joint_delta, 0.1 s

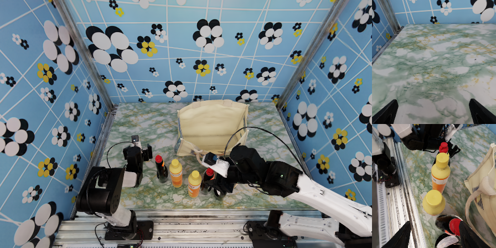R joints 59 61 65 -45 -8 -7, 144 -23 268, 26 71 -66, 94 -35 -1, 62. L joints -5 90 20 46 -13 -2, 380 314 75, 90 16 -41, 15 -99 -6, 92. Camera -112 63 898, 62 0 -79, 0 -100 0

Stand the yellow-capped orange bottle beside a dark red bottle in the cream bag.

R516527483569518512499
